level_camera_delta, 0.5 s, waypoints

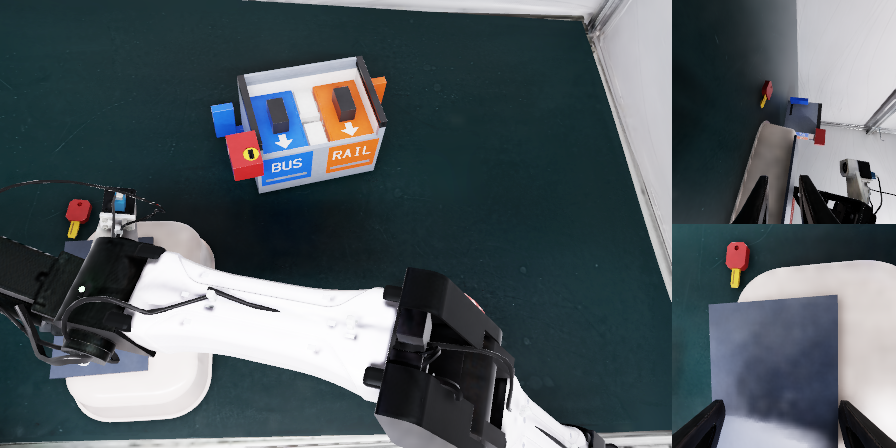R -198 624 200, -25 89 37, 97 24 7, 80. L -372 637 185, 47 23 85, 11 -97 20, 21. Camera 714, 8 90 44, 100 -9 0

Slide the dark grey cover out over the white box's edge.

R488498497498500500501 L500500500500500500499
